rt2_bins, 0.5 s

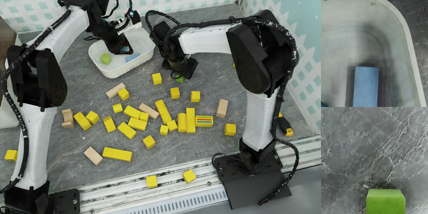R 379 -188 43, 36 -25 -90, -63 -78 -3, 67. L 480 -8 91, 10 -53 -84, -97 -24 3, 39. Camera -117 -3 701, 47 -10 -88, -21 -98 0

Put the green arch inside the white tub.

0 127 128 128 129 128 128 75 80 223 127 148 139 192 122
